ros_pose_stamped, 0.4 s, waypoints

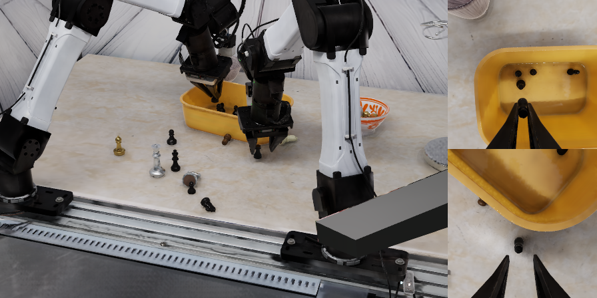R 309 -82 36, 27 12 -95, 48 -88 2, 39. L 458 71 75, 37 -9 -92, -21 -98 1, 12. Camera -965 -406 731, 84 27 -47, 30 -95 0
right_pose: {position: {x: 0.3095, y: -0.0823, z: 0.0359}, orientation: {x: -0.957, y: -0.247, z: -0.149, w: 0.026}}
right_gripper: {position: 0.0394}
left_pose: {position: {x: 0.4582, y: 0.0710, z: 0.0752}, orientation: {x: 0.975, y: -0.102, z: 0.194, w: 0.025}}
left_gripper: {position: 0.0118}

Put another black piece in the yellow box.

right_pose: {position: {x: 0.3190, y: -0.0718, z: 0.0255}, orientation: {x: -0.951, y: -0.257, z: -0.164, w: 0.042}}
right_gripper: {position: 0.0400}
left_pose: {position: {x: 0.4536, y: 0.0713, z: 0.0325}, orientation: {x: 0.979, y: -0.103, z: 0.174, w: 0.020}}
left_gripper: {position: 0.0000}
